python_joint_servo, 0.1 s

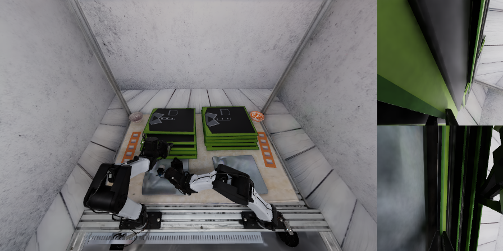R joints 70 132 75 23 51 -59, 311 149 44, 92 21 -33, 34 2 94, 4. L joints -9 91 35 23 23 -82, 392 180 90, 70 -50 -51, 47 -21 86, 7. Camera -59 61 801, 66 0 -75, 0 -100 -1
right.servo_j([1.217, 2.310, 1.313, 0.405, 0.892, -1.023])
right.gripper.move(0.004)
left.servo_j([-0.158, 1.593, 0.618, 0.394, 0.397, -1.426])
left.gripper.move(0.007)

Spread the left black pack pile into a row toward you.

right.servo_j([1.284, 2.266, 1.260, 0.321, 0.942, -0.947])
right.gripper.move(0.000)
left.servo_j([-0.151, 1.586, 0.643, 0.381, 0.416, -1.445])
left.gripper.move(0.003)
